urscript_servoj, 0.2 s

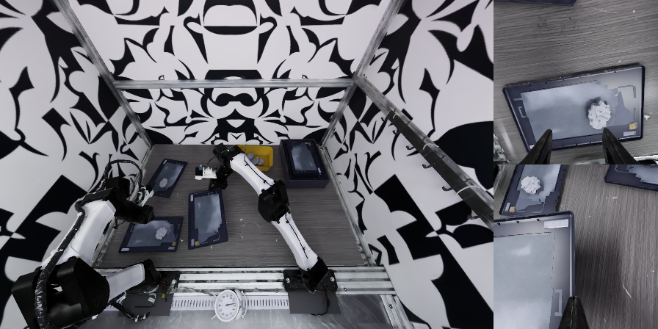R joints 39 148 148 -77 -38 -55, 356 108 105, -26 58 -77, 96 19 -19, 3. L joints 18 71 53 -62 4 26, 218 363 106, 16 -3 -99, -14 -99 0, 51. Camera -49 -55 801, 62 -1 -78, -1 -100 1
servoj([0.6752, 2.5914, 2.5770, -1.3360, -0.6614, -0.9598]) # right
rq_move(247) # right
servoj([0.3088, 1.2403, 0.9290, -1.0880, 0.0715, 0.4601]) # left
rq_move(119) # left

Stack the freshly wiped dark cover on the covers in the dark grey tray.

servoj([0.6764, 2.5930, 2.5644, -1.3258, -0.6668, -0.9586]) # right
rq_move(255) # right
rq_move(115) # left
